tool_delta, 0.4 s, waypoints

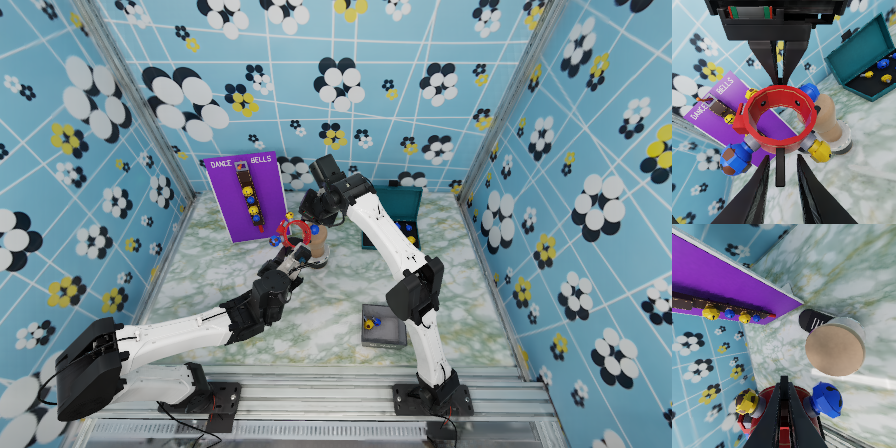R -86 619 526, -54 78 33, 77 61 -18, 8. L -132 652 423, 8 20 98, 77 61 -19, 29. Camera 880, 0 78 63, 100 0 0

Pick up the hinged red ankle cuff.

R501501499499499500492 L501498501500500500471
